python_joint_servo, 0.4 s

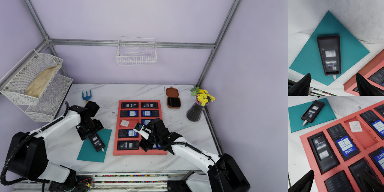R joints 38 74 38 -13 -19 -21, 230 -52 103, 29 64 -72, 91 -41 0, 81. L joints -15 86 60 -62 -1 -54, 249 236 87, 3 0 -100, 62 -78 2, 80. Camera -98 -54 862, 65 0 -76, 3 -100 3
right.servo_j([0.664, 1.290, 0.667, -0.218, -0.324, -0.366])
right.gripper.move(0.081)
left.servo_j([-0.264, 1.504, 1.043, -1.075, -0.016, -0.946])
left.gripper.move(0.080)

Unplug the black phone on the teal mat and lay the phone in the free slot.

right.servo_j([0.674, 1.295, 0.688, -0.242, -0.341, -0.375])
right.gripper.move(0.080)
left.servo_j([-0.258, 1.512, 1.060, -1.126, -0.013, -0.955])
